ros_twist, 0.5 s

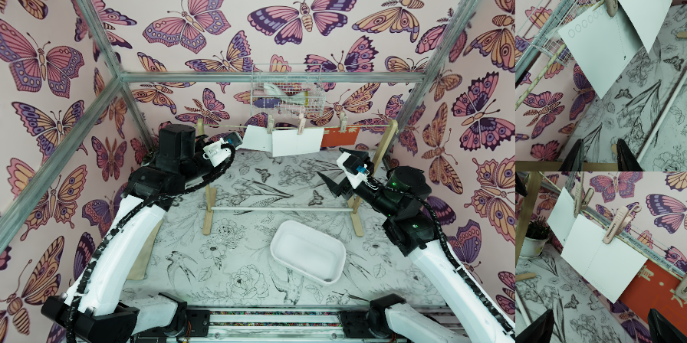R 315 -142 392, 78 63 -3, 56 -67 48, 81. L 346 150 393, 76 -46 -45, -64 -53 -55, 28. Camera -117 57 865, 65 0 -76, 1 -100 0

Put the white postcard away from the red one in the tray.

right_twist: {linear: {x: -0.001, y: 0.015, z: 0.016}, angular: {x: -0.11, y: -0.07, z: 0.07}}
right_gripper: {position: 0.080}
left_twist: {linear: {x: 0.034, y: -0.027, z: 0.031}, angular: {x: 0.07, y: -0.02, z: -0.10}}
left_gripper: {position: 0.027}
